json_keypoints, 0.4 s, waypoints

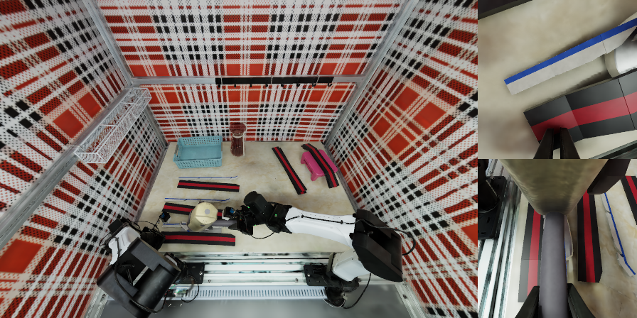R 167 95 108, 1 76 -65, 100 -2 -1, 24. L 125 414 20, 25 -12 -96, -42 -91 0, 6. Camera -43 58 798, 64 1 -77, 1 -100 0
{"right": {"points": [166.6, 3.1, 185.2, 145.5, 95.1, 107.9, 189.4, 94.2, 107.3]}, "left": {"points": [94.3, 428.5, 135.1, 119.4, 402.9, 19.9, 130.1, 426.1, 19.9]}}

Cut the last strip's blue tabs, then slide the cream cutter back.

{"right": {"points": [171.6, 4.9, 192.0, 168.6, 98.4, 116.2, 188.5, 97.3, 116.7]}, "left": {"points": [96.8, 428.9, 134.5, 121.5, 403.2, 19.2, 132.4, 426.5, 19.2]}}
